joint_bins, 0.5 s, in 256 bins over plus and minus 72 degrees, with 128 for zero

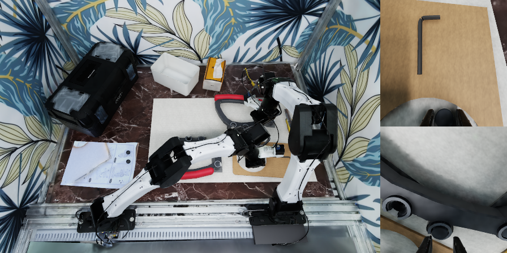R joints 1 110 81 -60 0 -31, 355 -301 61, -1 0 -100, 52 -85 0, 23. L joints -68 149 125 -30 18 24, 202 -294 21, -8 -62 -78, -99 12 1, 24. Camera -114 6 887, 49 -1 -87, -4 -100 -1

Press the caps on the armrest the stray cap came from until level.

128 128 128 128 128 128 54 128 128 128 128 128 128 23
